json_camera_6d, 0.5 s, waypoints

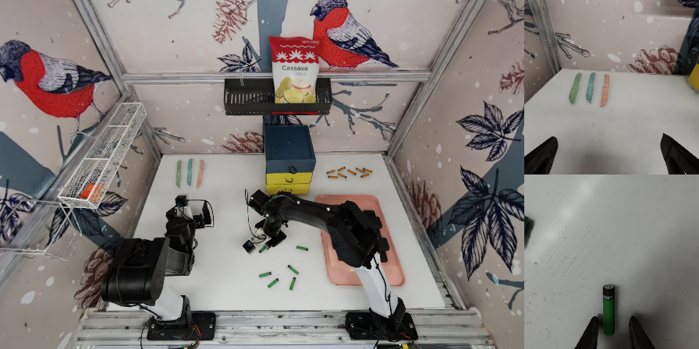R 14 261 903, -18 73 65, -65 -59 48, 30. L -260 113 897, -6 -64 77, 100 -7 2, 95. Camera 880, -1 -64 -77
{"right": {"position": [0.014, 0.261, 0.903], "rotation": [-0.735, 0.340, -0.587, -0.653, -0.589, 0.476], "gripper": 0.030}, "left": {"position": [-0.260, 0.113, 0.897], "rotation": [-0.042, -0.769, -0.638, 0.997, -0.072, 0.020], "gripper": 0.095}}

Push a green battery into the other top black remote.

{"right": {"position": [0.017, 0.268, 0.908], "rotation": [-0.741, 0.345, -0.577, -0.653, -0.574, 0.495], "gripper": 0.031}, "left": {"position": [-0.260, 0.113, 0.897], "rotation": [-0.042, -0.769, -0.638, 0.997, -0.071, 0.020], "gripper": 0.095}}
